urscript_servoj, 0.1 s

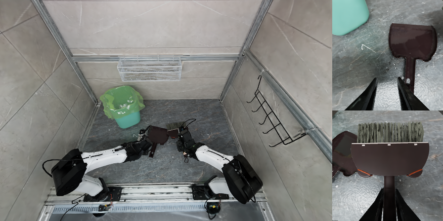R joints 32 77 33 -9 11 15, 291 -165 63, 60 14 -78, 23 -97 0, 22. L joints -51 86 45 -23 -28 -38, 263 99 73, 60 -2 -80, -10 -99 -6, 44. Camera -121 -51 902, 64 -1 -77, -1 -100 0
servoj([0.5626, 1.3407, 0.5695, -0.1576, 0.1980, 0.2559]) # right
rq_move(197) # right
servoj([-0.8982, 1.4954, 0.7848, -0.4057, -0.4871, -0.6689]) # left
rq_move(138) # left

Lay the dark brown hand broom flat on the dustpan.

servoj([0.7192, 1.4749, 0.6951, -0.2169, 0.3973, 0.5217]) # right
rq_move(255) # right
servoj([-0.8096, 1.3219, 0.7448, -0.4803, -0.3952, -0.5778]) # left
rq_move(137) # left
